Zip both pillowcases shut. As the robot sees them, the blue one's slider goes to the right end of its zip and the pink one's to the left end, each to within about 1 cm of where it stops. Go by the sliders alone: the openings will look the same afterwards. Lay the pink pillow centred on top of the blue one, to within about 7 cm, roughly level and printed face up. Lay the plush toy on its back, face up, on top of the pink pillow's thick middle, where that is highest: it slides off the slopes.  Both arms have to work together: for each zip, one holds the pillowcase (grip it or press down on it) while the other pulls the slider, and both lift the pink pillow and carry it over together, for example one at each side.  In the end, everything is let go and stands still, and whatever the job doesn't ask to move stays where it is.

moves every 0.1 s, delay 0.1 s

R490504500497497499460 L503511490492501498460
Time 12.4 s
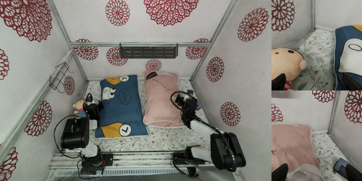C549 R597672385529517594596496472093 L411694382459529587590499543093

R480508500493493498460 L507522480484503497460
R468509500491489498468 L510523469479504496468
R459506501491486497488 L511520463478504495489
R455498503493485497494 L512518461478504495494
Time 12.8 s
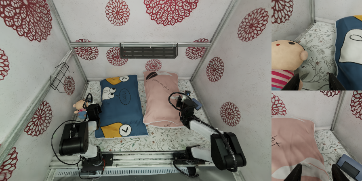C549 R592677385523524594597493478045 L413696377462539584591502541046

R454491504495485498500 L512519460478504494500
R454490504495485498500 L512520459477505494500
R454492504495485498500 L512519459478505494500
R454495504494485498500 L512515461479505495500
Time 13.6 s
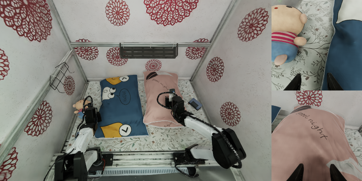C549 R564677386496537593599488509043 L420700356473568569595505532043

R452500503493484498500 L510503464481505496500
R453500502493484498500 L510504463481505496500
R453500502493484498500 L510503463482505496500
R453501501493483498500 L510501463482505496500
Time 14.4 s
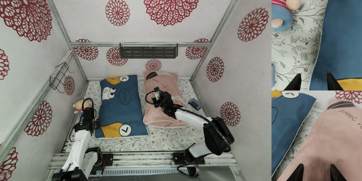C549 R537682387471552580590488541043 L425700338484587546597505523043

R453504500493483498500 L511499463482505496500
R453506499493483498500 L511499463483505495500
R453506499493483498500 L511500462483505495500
R453507498493483498500 L511499461483505495500
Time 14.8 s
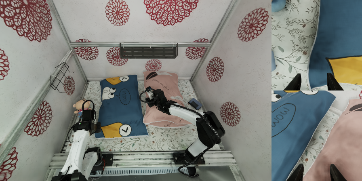C549 R523685388461559571583490555043 L428700328490594532598505519043

R453508498493483498500 L511498461483505496500
R454509497492483498500 L511498462482505496500
R454509496492483497500 L511498462482505495500
R455510495491483497500 L511498463483505495500
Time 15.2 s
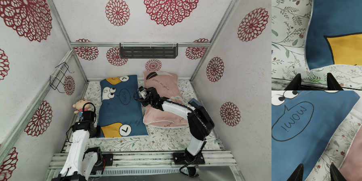C549 R510688388452565560574493567043 L431700319494598518599503515043

R455511494491483497500 L511497465484505495500
R458512493491483497500 L510501472487505496500
R463512493492484497500 L508503480490504497500
R470510492493486498500 L507505486493504498500
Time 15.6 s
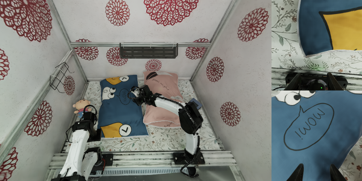C549 R497692389446570547563496577043 L433701312498600508599501511043

R475506494495489499500 L505508488494503498500
R478503496496492500500 L504511488494502498500
R480500498498493500500 L502511490494501499500
R482499498498494500500 L502509493495501499500
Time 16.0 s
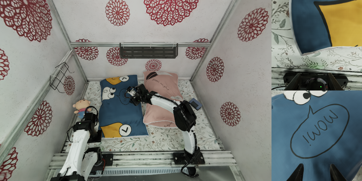C549 R491694389444573540557499582043 L434703310499600504600500509043

R484499498499495500500 L501508494496501499500
R485499499499495501500 L502508494497501499500
R485500499499495501500 L502508494497501499500
R484500499499495501500 L502508494497501499500
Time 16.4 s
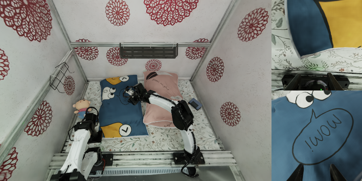C549 R487694390443573538555500584043 L434705310500600503600500509043

R487500498499496501500 L501505494497500499500
R489499496499496500500 L501504494497501499500
R491499495499496500500 L502502494497501499500
R492498496500496501500 L502502493497501499500
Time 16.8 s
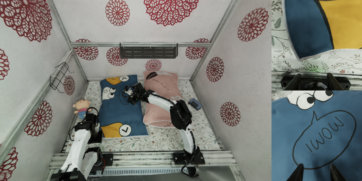C549 R486694391442573537554500584043 L434706311500600503600500509043

R492499496500497501500 L502502493497501499500
R493499496500497501500 L502502493497500499500
R493499497 L501502493497500499500
R495499499 L501501494
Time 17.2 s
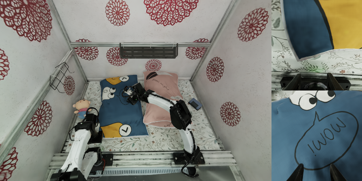C549 R485694390441573536553500585043 L434707310500600502600500508043

R498499500 L501500495
L501500496
L500500498
hold
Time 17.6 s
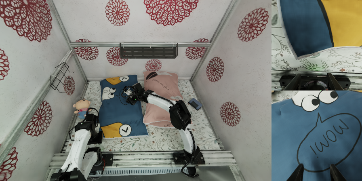C549 R484694390441572535551501586043 L435707309501600500600499508043

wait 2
R500508500 L500506503
R500514500 L500512506
R500518500 L500515508
R500523499 L499512514
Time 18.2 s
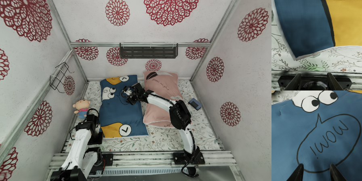C549 R483694390440572535551500586043 L435709308501600497600499508043

R501523499 L499507517504500501500
R500520499 L499505518504500501500
R500515499 L499503515504500501500
R500513499 L499502513504500501500
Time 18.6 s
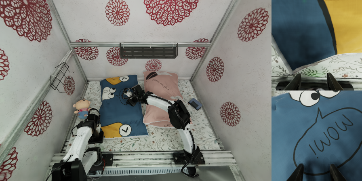C549 R484699390441572535551501586043 L435712310501600496600499508043

R500515499 L499501512504500501500
R500517498 L499500512504500501500
R501517498 L499500511
R501515497 L499499510503499501500
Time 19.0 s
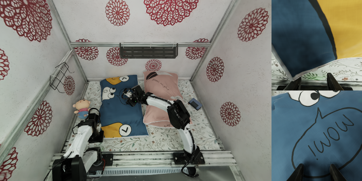C549 R483700390440571536551500586043 L435713312501600496600499508043

R502515497 L499499508
R502514497 L499498508
R502514496 L499498508503500501500
R502514496498500498500 L499498508503500501500
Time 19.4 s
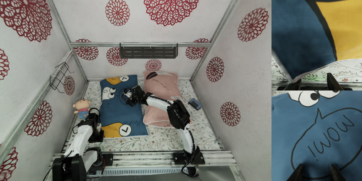C549 R483700390439571536551500586043 L435713312501600496600499508043

R502513497498500498500 L499498507
R503512497497500498500 L499498505
R503512496497500498500 L499498504
R503511496497500497500 L499498503
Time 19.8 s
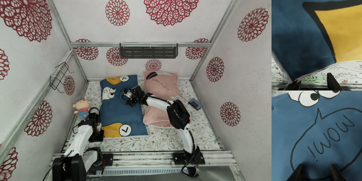C549 R483701391439570537551500586043 L435713313501600498600499508043

R503511496497500497500 L500498502
R503511496497500497500
R503511496497500497500
R503510496497500497500
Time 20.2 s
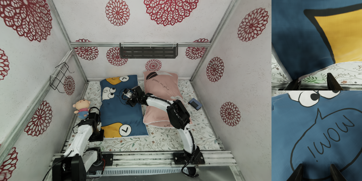C549 R483701391439570537551500586043 L435713314501600499600499508043

R503511496497500497500 L500500500500500500460
R503511496497500497500 L500500500500500500460
R503511496497500497500 L501500500500500499478
R504510496497500497500 L501500500500500499478
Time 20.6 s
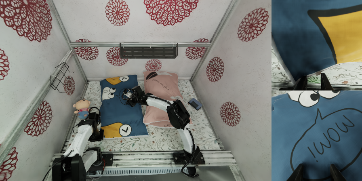C549 R483701391439570537551500586043 L434713314500600499600500508023

R503510496497500497500 L501500500500500499478
R503511496497500497500
R503510496497500497500
R503511496497500497500 L507500501500495499490
R503510496497500497500 L514501503501490499490
R503510496497500497500 L525501505501488499490
R504511496497500497500 L532502507502487499490
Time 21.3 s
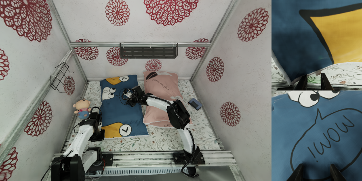C549 R483701391439570537551499586043 L437713314499600499600501508023

R503511495496500497500 L537503509503487499490
R503510495496500497500 L539503511505488499490
R504510495496500497500 L540502513508488499490
R504510495496500497500 L540502515512489499490
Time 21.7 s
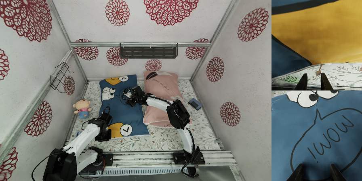C549 R483701391439570537551499586043 L448714314499600499599501511023

R504510495496500497500 L541502516514491499490
R503509496497500498500 L543501517515492498490
R503509496497500498500 L546501517515493497490
R503509496497500498500 L547501516515494496490
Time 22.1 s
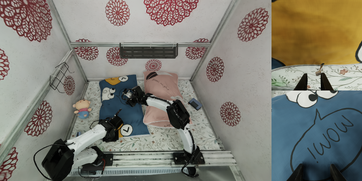C549 R483701391439570537551499586043 L460714316496600507599504512022

R504509495497500497500 L549501516515495496490
R504509495497500497500 L550501515515496496490
R504509495497500497500 L551501514515497496490
R504509495497500498500 L551501512515498495490
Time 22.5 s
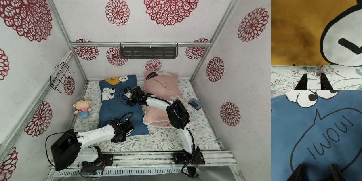C549 R482701391439570537551499586043 L472715317494598517599504512022

R504509496497500498500 L550501512515498495490
R504509496496500497500 L550501512514499496490
R504510496496500497500 L550500511514500496490
R504509496497500498500 L550500510514500497490
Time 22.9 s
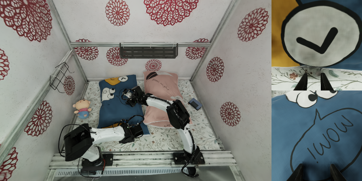C549 R482701391439570537551499586043 L485716318493596527599504512023

R504508497497500498500 L548500509515501497490
R504509496497500498500 L549500509515501498490
R504509496497500497500 L548501507514502498490
R504509496496500497500 L548501506513502499490
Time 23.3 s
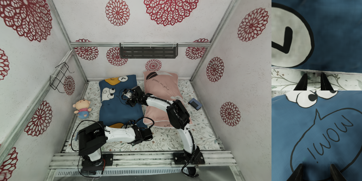C549 R482701391439570537551499586043 L498717320492593536599504512023

R504509496496500497500 L544501504511503499490
R504509496497501498500 L539500502508503500490
R504509496497500498500 L530500500506503500490
R504509496497500498500 L525500499505503500490
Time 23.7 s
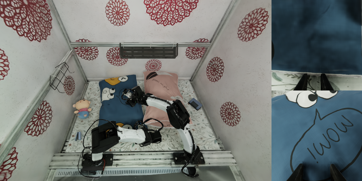C549 R482701391439570537551499586043 L510718322491590542599504512023

R504509496497500497500 L521499498504504499490
R504510496497500497500 L519499498504504499490
R505509496497500497500 L518499498504504499490
R505509497497501498500 L518499498504504498490
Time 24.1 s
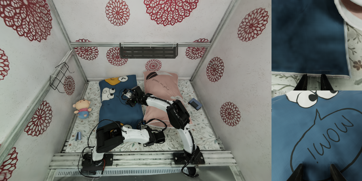C549 R482701391439570537551499586043 L515718322491590543599504512023

R505509497497501498500 L518498499503504498490
R505510497497501497500 L518498499503504498490
R506510497497501497500 L519498499503504498490
R506510497497501497500 L516498499503503498490
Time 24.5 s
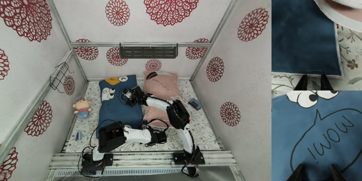C549 R482701390438570537551499586043 L517719322491590543599504511023

R506510497497501497500 L513498498503503498490
R506510497497501497500 L511498498503503498490
R506510497497501497500 L511498498503503498490
R506510497497501497500 L510498498503503498490
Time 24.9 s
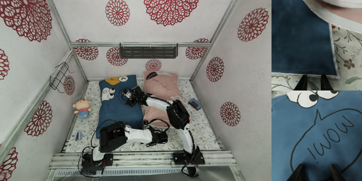C549 R482701390438570537551499586043 L519719322491590543599504511023

R506510497497501497500 L510498499503503498490
R507510498497501497500 L509498499503503498490
R507510498497501497500 L508498501503502498490
R508510499497502497500 L507498502503502498490
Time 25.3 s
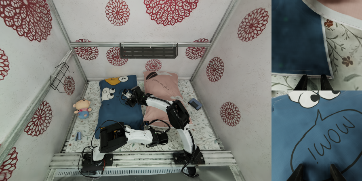C549 R481701390438570536550500587043 L520719321492590543599504510023

R508510500497502497500 L506498503503501498490
R509510500497502496500 L505497504503501498490
R509510501497502496500 L504497505503500498490
R509510501497502496500 L504497505502500498490
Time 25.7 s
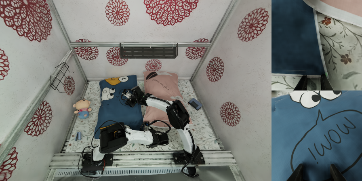C549 R481701389437569536549500587043 L520719320493590544600504508023

R509509502498502497500 L504497505502500498490
R509509501498502497500 L504497505
R509509501498502497500 L503498505
R509510501497503496500 L503498504
R510511501497503496500 L503498504
R509510501497502496500 L502498504
R509510501497502497500 L501498503
R509510500497502497500 L500498502
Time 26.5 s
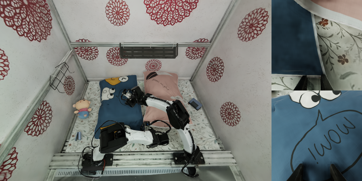C549 R481701390437569536550500587043 L521719321494589545600502508023

R509510500497502497500 L500499502
R509510500497502497500 L499499502
R509510500497502497500 L499499502
R509510500497502497500
R509511500497502496500 L500500501500500500517
R509511500497502496500 L500500500500500500517
R509511499497502497500 L500501499500500500515
R508509499497502497500 L489505494496499505500
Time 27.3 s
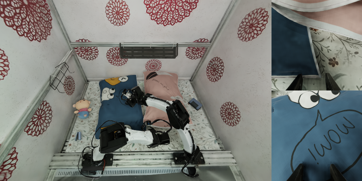C549 R481701390438569537550499587043 L525717323499587549600497507038

R508509499496501497500 L486506492495499506500
R508510498496501497500 L485507492494498506500
R504494499499501500500 L485506487494500506500
R500480500502500503500 L486505483494501505500
R498475500503499504500 L486504483495501505500
R499462499505500505500 L487501477495503504500
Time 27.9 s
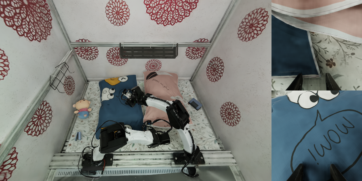C549 R481701390438569537550499587043 L525717323500587550600496506038

R500447499507500507500 L487500472495506504500
R500440499508500508500 L486500472495506504500
R509441494505502507500 L484493474497509503500
R516442492503505508500 L481487478498512502500
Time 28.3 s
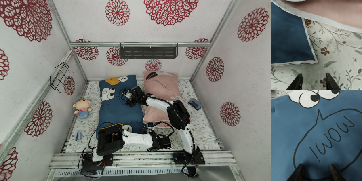C549 R482700389439570536550499587043 L527714318506586550600493500038

R526442488501507507500 L475483486501516502500
R532441488501509508500 L473481495504519502500
R535440488501510508500 L471484501505520504500
R537442489501511507500 L471487503506520505500
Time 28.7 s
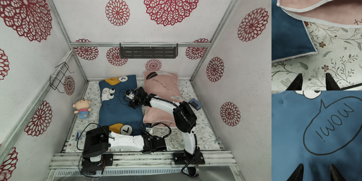C549 R490696381442574533553504585043 L523705315519584552598488484038

R538444492500512507500 L471489504506520505500
R539447491500512506500 L470489505506520505500
R540451490500512506500 L471489505506520505500
R541453489500512505500 L474490503506521504500
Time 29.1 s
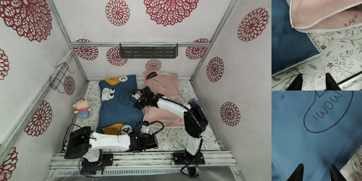C549 R502690374445577532561510579043 L517696317531578555593488465038

R541454488500512505500 L477492502505523504500
R540455488500512505500 L480494500504524504500
R541458487500511505500 L487494502504525503500
R541460487500511505500 L494495504504526501500
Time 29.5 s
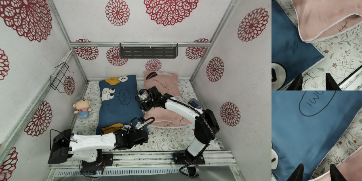C549 R514686368450581531568515572043 L510687321543571556585490449038

R541462486499511505500 L500498509503524501500
R540464485499510505500 L505500512502523500500
R539466484499510505500 L510503514501521500500
R539469483499509505500 L512505514499519500500
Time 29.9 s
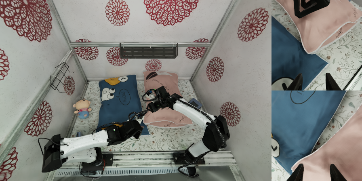C549 R527682363454584530575519563043 L509681329553565555576492436038

R539471482499509505500 L516507514499518500500
R539472482500509505500 L519507515498517500500
R539474482500508504500 L523502516498516498500
R538476482500508504500 L524498517499515497500
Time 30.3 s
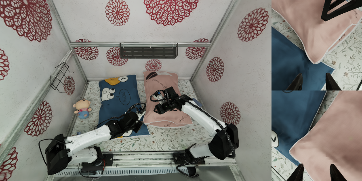C549 R540680356458587527581523554043 L510682338557564552570495429038

R538479482500507504500 L525499517499514496500
R538482481500506503500 L524502517498513497500
R537484482501506503500 L524503517498513497500
R536485482501505503500 L524503517498513497500
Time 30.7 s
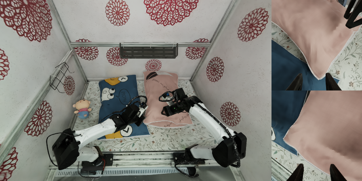C549 R553680351461589523586527543043 L515680347561562550566496425038

R536487482501505502500 L524502517498513497500
R536489483502504502500 L523503517498513497500
R536492483502504501500 L523503517497513497500
R536493483502504501500 L522504517497513497500
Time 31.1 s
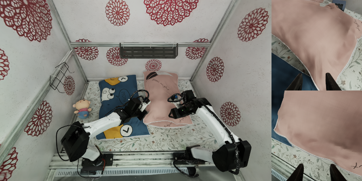C549 R565681345463591520590529533043 L520679357564560547561497421038

R535495484503503500500 L523505516497513497500
R535496485503503500500 L523506516497514497500
R535499486503503499500 L523506516497514497500
R535500487503503499500 L522506516497513497500
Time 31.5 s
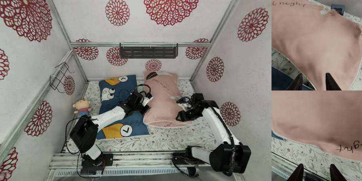C549 R578685340465592516592531523043 L526678366568559544556498417038

R535502488503503498500 L521507516496513497500
R535504488502504498500 L522507515496513497500
R537507491502504497500 L521509515496513498500
R539509492502505496500 L520511514495513498500
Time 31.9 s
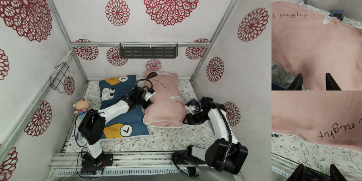C549 R590689336466593514594532514043 L531676376572556542551500414038

R537515498503505494500 L519514513494513499500
R534520503505505493500 L519516513493513499500
R521526504504503494500 L519518512493513500500
R512528505504501495500 L518519510493513500500
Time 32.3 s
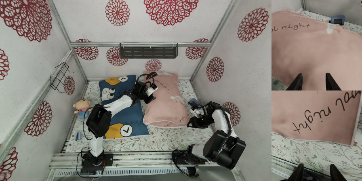C549 R598697332465593511594534505043 L537674385575553539545502411038

R509518506505500495500 L512519503492512500500
R510505510507501494500 L512520502492511500500
R512495512509501493500 L512520503491511500500
R511492511509501494500 L512520503492510500500
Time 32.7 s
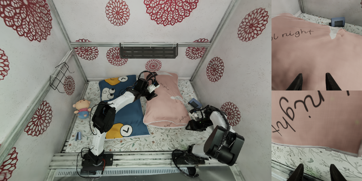C549 R598705331464593508593536503043 L541674392577552536541503409038

R510492509508501494500 L510521501492509500500
R509491507507501495500 L508522498491509500500
R508491507507501495500 L508519498492508500500
R507492506506500495500 L507518498492507500500
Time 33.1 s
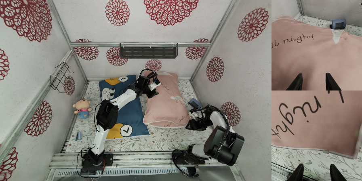C549 R599705332466593510594534504043 L544674396579551535538504408038

R506493505505500496500 L506520496492507500500
R505496504503500498500 L506520496492507500500
R504498503 L506521497492507499500
R502498502 L505521496491507500500
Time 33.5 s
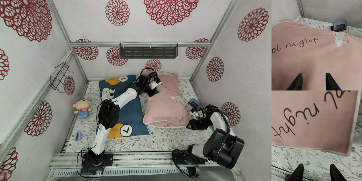C549 R600703333468594514595531505043 L545673399579550535537506407038

R501498502 L504522494491507500500
R501498502 L503521491491506500500
R501498502 L503522489491506500500
L503522489491506500500
